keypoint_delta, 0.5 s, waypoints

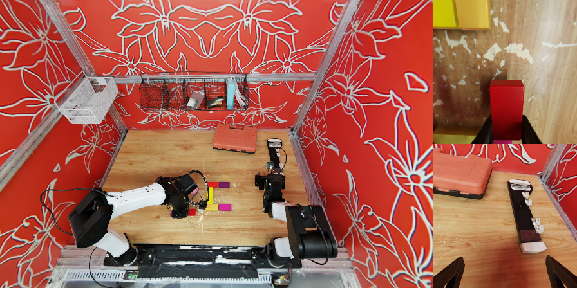R 249 813 470, 18 44 88, 98 -15 -12, 93. L -164 853 300, 12 99 1, 1 1 -100, 28. Camera 899, -2 77 64, 100 2 0

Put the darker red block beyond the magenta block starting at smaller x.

R500500500496500501505499499 L502500500503498510505499483
